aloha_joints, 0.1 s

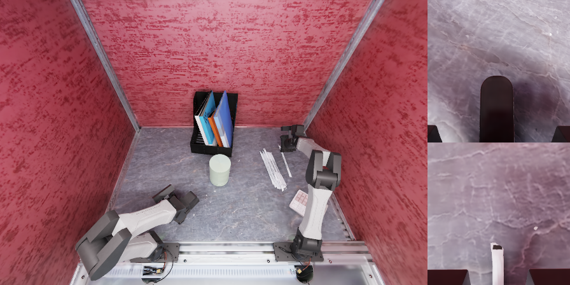R joints -9 132 99 -21 -7 -9, 537 -378 13, 59 3 -80, 4 -100 -1, 12. L joints -43 72 26 -41 -44 -84, 176 258 14, 50 48 -72, 68 -74 -2, 31. Camera -103 61 880, 63 -1 -77, 0 -100 1
[-0.754, 1.258, 0.457, -0.712, -0.760, -1.464, 0.42, -0.157, 2.301, 1.721, -0.367, -0.118, -0.157, 0.17]

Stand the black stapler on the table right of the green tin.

[-0.754, 1.257, 0.456, -0.711, -0.760, -1.462, 0.00, -0.156, 2.289, 1.720, -0.368, -0.119, -0.155, 0.35]
